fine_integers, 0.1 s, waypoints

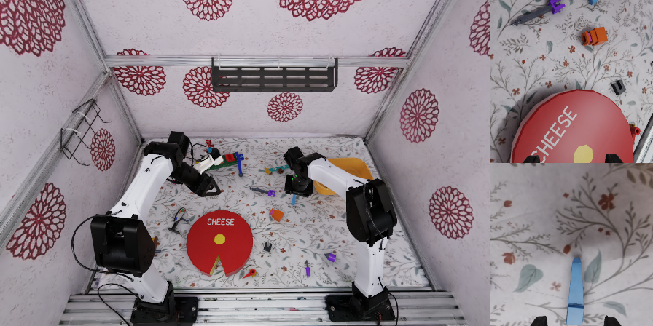R 398 -152 57, 19 -4 -98, -22 -98 -1, 37. L 317 159 210, 6 -62 -78, -72 -57 40, 42. Camera -129 61 885, 64 -1 -77, -1 -100 0
39795,-15160,5676,30938,-3434,3017,3667,31664,15949,20997,23276,-9619,4114,4150

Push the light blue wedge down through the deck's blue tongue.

40106,-15270,4225,30970,-3517,2958,3704,31612,15895,21073,23325,-9629,4105,4204
